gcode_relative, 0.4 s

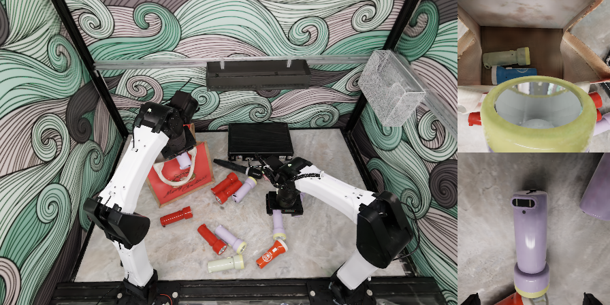R 231 -140 102, 0 0 -100, -5 -100 0, 71. L 355 197 304, 43 13 -89, 48 -87 10, 35. Camera -161 25 879, 66 2 -75, -1 -100 -3

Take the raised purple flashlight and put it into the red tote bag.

T1 G91 G1 X-18.4 Y0.7 Z-19.3 A0.0 B0.1 C0.0 S71.6
T2 G91 G1 X37.0 Y19.4 Z0.0 A0.7 B-0.7 C-6.0 S17.8
